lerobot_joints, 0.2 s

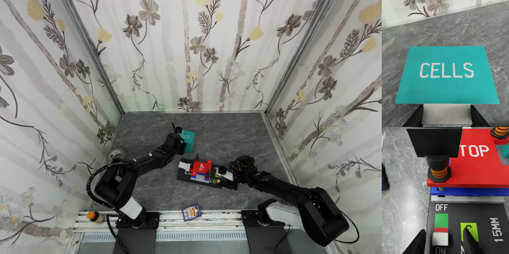R joints 24 67 18 -6 -39 -42, 181 -113 64, 16 76 -63, 98 -20 0, 46. L joints -30 92 48 5 -9 -8, 387 107 119, 74 -26 -62, -33 -94 0, 56. Camera -130 52 908, 63 -1 -78, -2 -100 0
{"right_j1.pos": 23.7, "right_j2.pos": 66.7, "right_j3.pos": 18.5, "right_j4.pos": -6.2, "right_j5.pos": -39.3, "right_j6.pos": -42.4, "right_grip.pos": 48, "left_j1.pos": -30.1, "left_j2.pos": 91.6, "left_j3.pos": 47.5, "left_j4.pos": 5.4, "left_j5.pos": -9.2, "left_j6.pos": -8.0, "left_grip.pos": 59}

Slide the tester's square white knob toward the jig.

{"right_j1.pos": 24.6, "right_j2.pos": 68.8, "right_j3.pos": 15.4, "right_j4.pos": -1.0, "right_j5.pos": -38.3, "right_j6.pos": -41.0, "right_grip.pos": 48, "left_j1.pos": -30.1, "left_j2.pos": 91.6, "left_j3.pos": 47.6, "left_j4.pos": 5.2, "left_j5.pos": -9.2, "left_j6.pos": -8.0, "left_grip.pos": 57}
